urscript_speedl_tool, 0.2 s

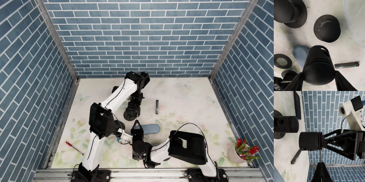R -2 745 383, -3 0 100, -3 -100 0, 2. L -10 728 474, -1 100 0, 22 0 97, 56. Camera 889, 0 77 64, 100 0 0

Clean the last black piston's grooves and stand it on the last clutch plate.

speedl(in_tool([-0.010, 0.017, -0.031, 0.00, -0.09, 0.03]), a=5) # right
rq_move(255) # right
speedl(in_tool([0.001, 0.003, 0.001, 0.00, 0.00, 0.00]), a=5) # left
rq_move(213) # left
